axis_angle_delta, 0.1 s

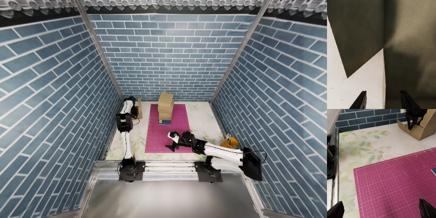R 157 17 164, 29 86 -42, 95 -31 0, 93. L 464 362 58, 1 1 -100, 97 23 1, 45. Camera -123 62 884, 64 -1 -76, 0 -100 1

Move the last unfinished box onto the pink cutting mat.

right position: 0.0 0.0 0.0; gripper: 9.4
left position: 0.1 -0.1 -0.3; rotation: -0.74 0.68 0.00 0.8; gripper: 0.1
